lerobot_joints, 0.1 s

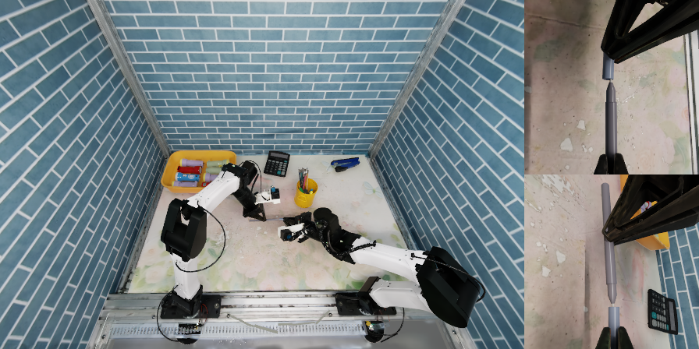R joints 41 73 28 19 -8 -64, 264 -39 133, 57 70 -44, 63 -2 78, 6. L joints -27 110 92 -72 37 57, 272 50 136, -28 -53 -80, -94 0 34, 6. Camera -126 64 883, 64 -1 -77, -2 -100 0
{"right_j1.pos": 41.4, "right_j2.pos": 72.7, "right_j3.pos": 28.1, "right_j4.pos": 18.5, "right_j5.pos": -8.5, "right_j6.pos": -63.9, "right_grip.pos": 7, "left_j1.pos": -26.9, "left_j2.pos": 109.8, "left_j3.pos": 91.6, "left_j4.pos": -71.9, "left_j5.pos": 37.3, "left_j6.pos": 56.8, "left_grip.pos": 7}

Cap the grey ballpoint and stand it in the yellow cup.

{"right_j1.pos": 42.7, "right_j2.pos": 72.6, "right_j3.pos": 28.0, "right_j4.pos": 18.5, "right_j5.pos": -8.1, "right_j6.pos": -63.7, "right_grip.pos": 0, "left_j1.pos": -27.7, "left_j2.pos": 109.9, "left_j3.pos": 91.6, "left_j4.pos": -71.8, "left_j5.pos": 37.2, "left_j6.pos": 56.8, "left_grip.pos": 0}
